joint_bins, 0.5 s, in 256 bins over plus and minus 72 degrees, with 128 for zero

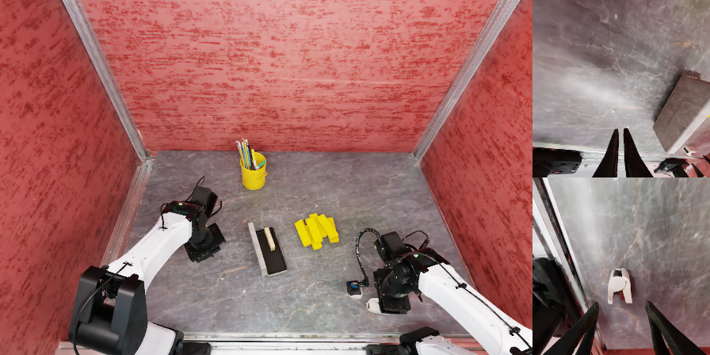R joints 18 63 36 -63 0 -71, 141 -262 64, 1 0 -100, 100 -2 1, 57. L joints -14 84 59 -57 8 -46, 255 215 98, 8 -15 -99, 51 -85 17, 5. Camera -103 68 888, 63 -1 -78, 1 -100 1

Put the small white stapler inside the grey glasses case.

128 127 127 128 128 128 163 128 128 128 128 128 128 10
